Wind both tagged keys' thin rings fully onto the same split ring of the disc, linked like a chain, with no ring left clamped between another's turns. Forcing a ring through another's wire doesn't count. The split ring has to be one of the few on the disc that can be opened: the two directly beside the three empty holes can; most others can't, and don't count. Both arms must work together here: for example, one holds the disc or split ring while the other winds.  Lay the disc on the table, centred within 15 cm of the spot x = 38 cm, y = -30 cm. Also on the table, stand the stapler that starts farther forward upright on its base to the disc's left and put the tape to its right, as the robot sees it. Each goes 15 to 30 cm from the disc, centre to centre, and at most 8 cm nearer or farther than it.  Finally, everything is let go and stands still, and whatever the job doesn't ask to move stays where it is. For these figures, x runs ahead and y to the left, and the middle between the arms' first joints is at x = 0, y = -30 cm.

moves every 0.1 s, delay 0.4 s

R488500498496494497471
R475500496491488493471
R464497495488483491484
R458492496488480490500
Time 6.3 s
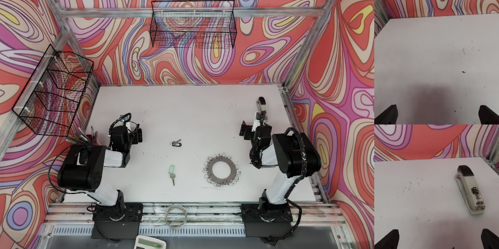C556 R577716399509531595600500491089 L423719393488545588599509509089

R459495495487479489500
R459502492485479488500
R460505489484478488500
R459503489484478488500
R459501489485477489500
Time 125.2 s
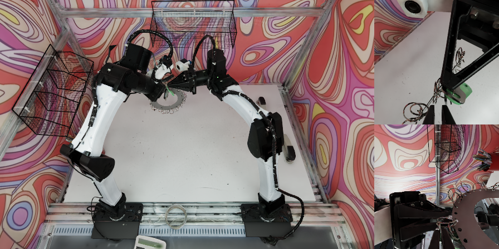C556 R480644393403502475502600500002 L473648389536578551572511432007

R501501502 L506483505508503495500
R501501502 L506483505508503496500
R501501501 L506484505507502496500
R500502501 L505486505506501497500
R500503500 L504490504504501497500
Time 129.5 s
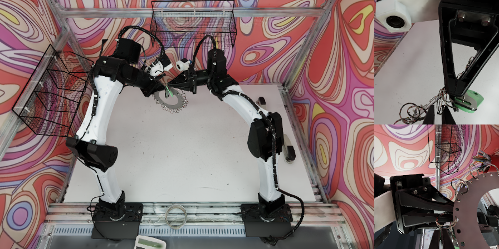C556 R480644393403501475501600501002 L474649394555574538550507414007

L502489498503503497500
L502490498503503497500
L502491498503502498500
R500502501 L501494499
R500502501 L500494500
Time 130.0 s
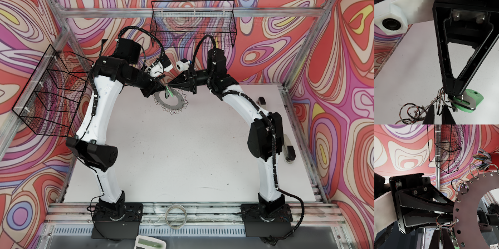C556 R480644393403502474502600500002 L474648394556574537548508413007

R500502501 L500495500
R500502501 L500495500
R500502500 L499497500
R500502500 L499497501
R500502500 L499498501
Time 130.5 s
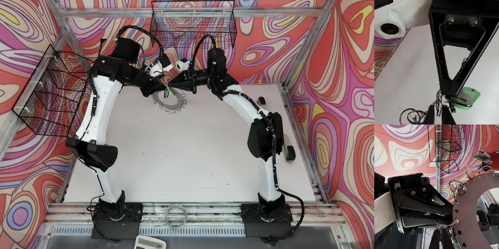C556 R480644393403502474502600500002 L475647393558573537546508412007

R500502500 L499498501
R500502500 L499498501
R500502500 L499498500
R500502500
R500502500
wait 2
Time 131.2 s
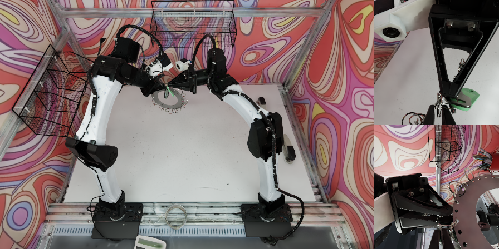C556 R480644393403502474502600500002 L475647393558572537546509412007

hold
hold
hold
hold
hold
hold
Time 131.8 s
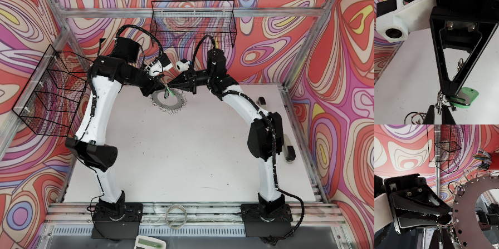C556 R480644393403502474502600500002 L474646393558572538546509412007

L501500500498500502500
L501500499496500505500
L500501500496500505495
L500513499493500505495
L499525497490500505500
L499523499491500504500
L500521500492500504500
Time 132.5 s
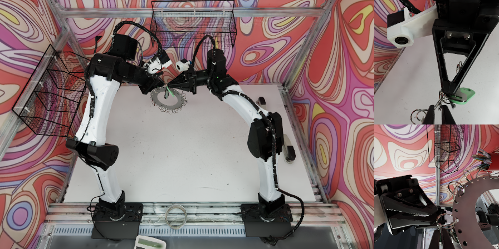C556 R480644393403502475502600500002 L474641393558570542547513413005

L500519500493500504500
L501517501494500503500
L501511501496500502500
L500507500
R500498500 L500506500
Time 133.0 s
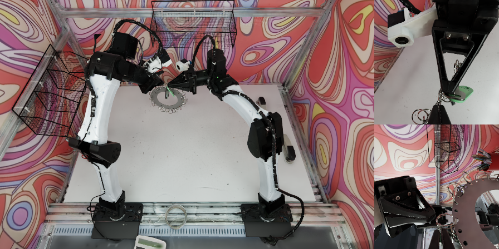C556 R480644393403502475502600500002 L474642393556572540547512412000

R500498500 L501505500
R501497500 L501505500
R501497500 L501504500
R500497499 L500504500
R500497499 L500503500
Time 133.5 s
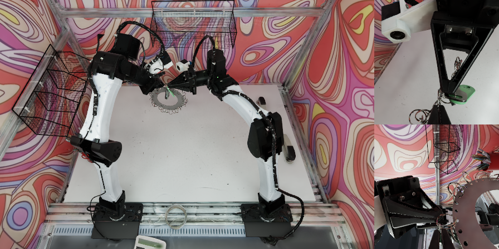C556 R480645393403502475503600498002 L474644393555574538547510412000

R500497499 L500503500
R500497499 L500503500
R500497499 L500503499
R500497499 L500503499
R500497499 L500503499
R500497499 L500502499
